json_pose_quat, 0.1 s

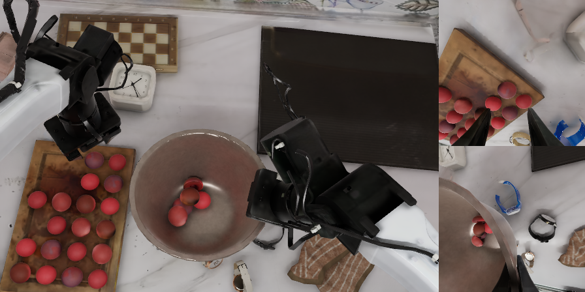R 232 -137 160, 30 26 -92, -18 -93 -32, 8. L 363 136 81, 2 0 -100, 58 -82 1, 49. Camera -4 -7 863, 42 -9 -90, -4 -100 8
{"right": {"position": [0.232, -0.137, 0.160], "rotation": [0.149, -0.972, 0.113, -0.139], "gripper": 0.008}, "left": {"position": [0.363, 0.136, 0.081], "rotation": [0.003, 0.953, 0.303, 0.008], "gripper": 0.049}}

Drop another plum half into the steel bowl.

{"right": {"gripper": 0.000}, "left": {"position": [0.360, 0.138, 0.070], "rotation": [-0.003, 0.953, 0.303, -0.009], "gripper": 0.050}}
